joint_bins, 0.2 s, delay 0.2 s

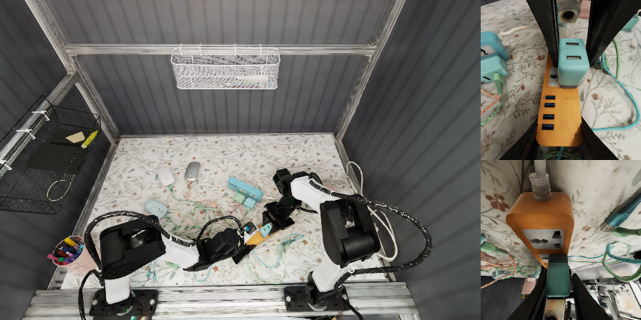R joints 14 95 58 -60 -27 71, 214 -167 68, -25 42 -87, -85 -53 -1, 35. L joints -68 111 41 34 -8 -6, 189 -99 16, 43 -68 -60, -85 -53 -1, 48. Camera -124 -63 885, 63 -1 -78, -2 -100 0

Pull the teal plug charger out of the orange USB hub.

128 128 128 128 128 128 94 128 128 128 128 128 128 12
